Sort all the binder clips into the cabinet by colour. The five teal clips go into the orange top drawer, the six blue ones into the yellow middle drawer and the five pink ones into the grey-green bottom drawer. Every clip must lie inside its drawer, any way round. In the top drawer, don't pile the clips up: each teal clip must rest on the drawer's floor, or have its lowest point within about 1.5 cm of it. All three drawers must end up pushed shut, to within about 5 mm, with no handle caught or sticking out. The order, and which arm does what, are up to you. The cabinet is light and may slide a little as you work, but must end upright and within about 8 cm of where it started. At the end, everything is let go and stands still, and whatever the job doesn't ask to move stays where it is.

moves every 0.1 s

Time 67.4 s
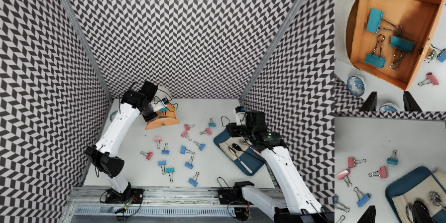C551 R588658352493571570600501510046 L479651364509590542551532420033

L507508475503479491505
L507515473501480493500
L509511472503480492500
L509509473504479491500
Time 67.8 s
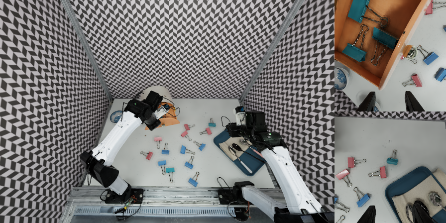C551 R588658352493571570600501510046 L483658355507591540563527427036

L509512471504479492500
L511516471503478492500
L511518472503478492500
L511520472503477492500
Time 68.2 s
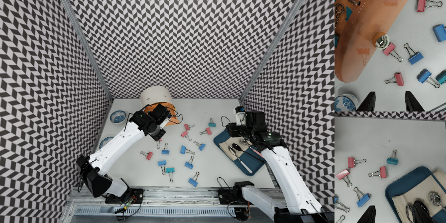C551 R588658352493571570600501510046 L487666344506592538575521437036

L505510483504482494500
L505510483504481494500
L507512481504481493500
L508519473503480494500
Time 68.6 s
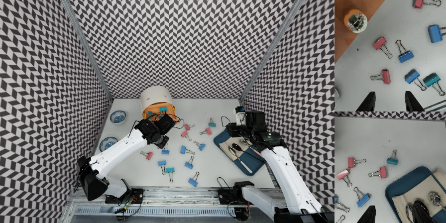C551 R588658352493571570600501510046 L490671338504592538583518447036

L505513480503484495500
L505512482504482494505
L506514481504481494505
L508520474503479494500
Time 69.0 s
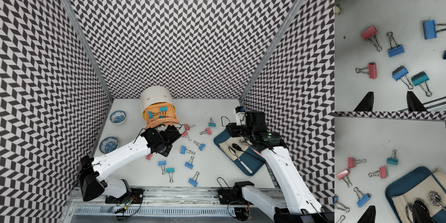C551 R588658352493571570600501510046 L495679328503593536590513459040

L505513481503484495500
L504514483504482495500
L505517481504481495500
L507523474503480496500
